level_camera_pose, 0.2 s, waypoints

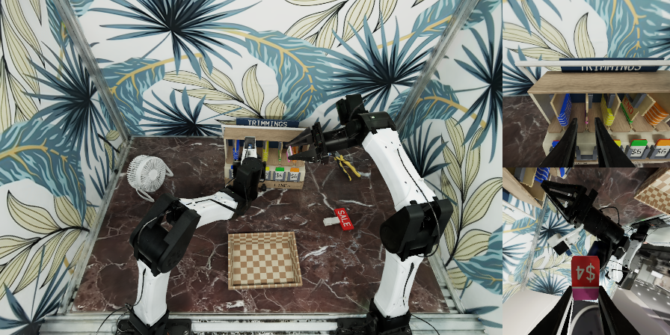R 121 553 499, -95 31 -5, 15 32 -93, 30. L 12 695 612, 5 19 98, 100 -1 -5, 23. Camera 879, 2 78 62, 100 -2 0
R530638375405531495515532407030 L503674403505519598600499495023

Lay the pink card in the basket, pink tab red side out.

R530641375405529492516525404020 L503676405505520598600499496022
